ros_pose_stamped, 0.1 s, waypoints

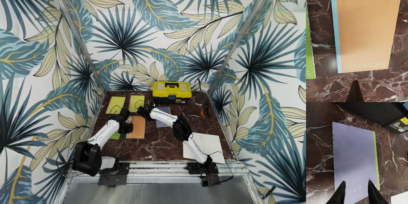R 382 -6 71, 51 -43 -74, 1 -86 51, 39. L 236 221 82, 16 -16 -97, 0 -99 17, 0. Camera -137 46 906, 63 -1 -78, 0 -100 1
right_pose: {position: {x: 0.3821, y: -0.0058, z: 0.0711}, orientation: {x: 0.930, y: 0.073, z: 0.256, w: 0.253}}
right_gripper: {position: 0.0388}
left_pose: {position: {x: 0.2364, y: 0.2205, z: 0.0820}, orientation: {x: 0.993, y: 0.005, z: 0.081, w: 0.083}}
left_gripper: {position: 0.0000}

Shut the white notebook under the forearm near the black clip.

right_pose: {position: {x: 0.3822, y: -0.0058, z: 0.0712}, orientation: {x: 0.931, y: 0.073, z: 0.253, w: 0.253}}
right_gripper: {position: 0.0402}
left_pose: {position: {x: 0.2366, y: 0.2210, z: 0.0812}, orientation: {x: 0.993, y: 0.009, z: 0.082, w: 0.084}}
